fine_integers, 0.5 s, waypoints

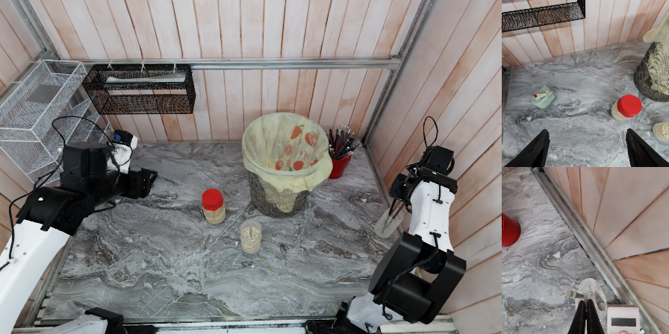R 329 -525 197, 45 -30 -84, -56 -83 -1, 4. L 326 218 334, 78 -21 -59, -26 -97 -1, 75. Camera -121 -57 885, 64 -1 -77, -3 -100 -1
32927,-52504,19717,27461,-8421,8127,428,32620,21820,33360,26797,-3606,13601,7471

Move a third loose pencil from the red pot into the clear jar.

31684,-52261,17951,27341,-8483,8102,2844,32617,21826,33351,26804,-3604,13597,7460
